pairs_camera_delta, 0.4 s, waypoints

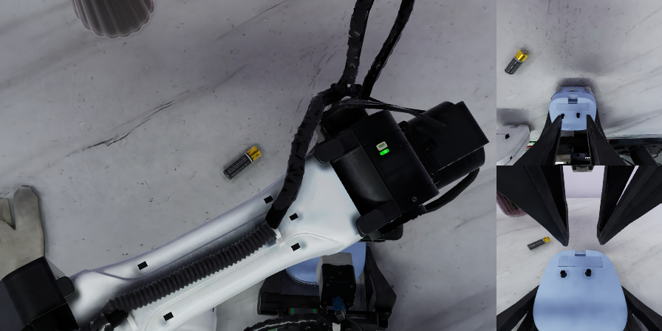R 85 104 726, 4 -84 55, 100 5 -1, 91. L 92 50 674, 2 18 98, 100 4 -2, 35. Camera 753, 0 -19 -98

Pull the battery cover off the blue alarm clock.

R: position x=+0 y=+0 z=+0 rotation rx=+0.0 ry=+0.1 rz=+0.0 grip=-13 | L: position x=-3 y=-3 z=+20 rotation rx=+0.5 ry=+0.8 rz=+0.3 grip=-1
